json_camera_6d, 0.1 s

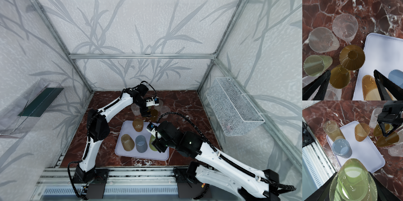R 28 220 593, -48 24 84, 58 -63 52, 66. L -14 78 794, 46 51 72, 12 77 -63, 95. Camera 799, 0 -64 -77
{"right": {"position": [0.028, 0.220, 0.593], "rotation": [-0.656, -0.737, -0.161, 0.581, -0.630, 0.515], "gripper": 0.066}, "left": {"position": [-0.014, 0.078, 0.794], "rotation": [0.878, -0.378, -0.294, 0.123, 0.771, -0.625], "gripper": 0.095}}

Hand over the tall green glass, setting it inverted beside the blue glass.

{"right": {"position": [0.025, 0.228, 0.607], "rotation": [-0.658, -0.736, -0.155, 0.582, -0.629, 0.516], "gripper": 0.053}, "left": {"position": [-0.007, 0.080, 0.801], "rotation": [0.876, -0.380, -0.297, 0.123, 0.772, -0.624], "gripper": 0.095}}
